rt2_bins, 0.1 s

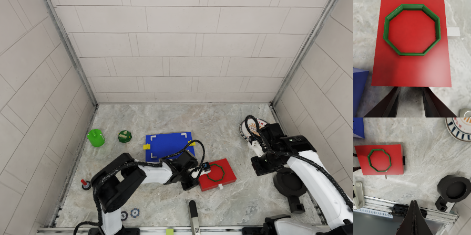R 213 -270 173, 17 4 -98, 26 -97 0, 0. L 233 -31 16, 16 -54 -83, -96 -27 0, 40. Camera -122 66 886, 65 -1 -76, -1 -100 1

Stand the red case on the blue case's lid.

0 128 128 128 128 128 128 255 127 131 128 129 128 128 172
